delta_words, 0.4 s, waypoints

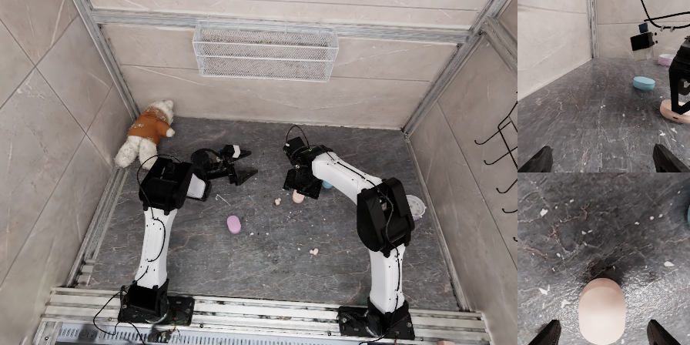R 170 822 469, 6 98 17, 95 0 -33, 69. L -7 792 565, 96 -1 27, 27 3 -96, 79. Camera 869, 2 83 55, 100 -3 0

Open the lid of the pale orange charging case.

R down 12 tipnear 1 open 1 L near 1 tipnear 1 open 1
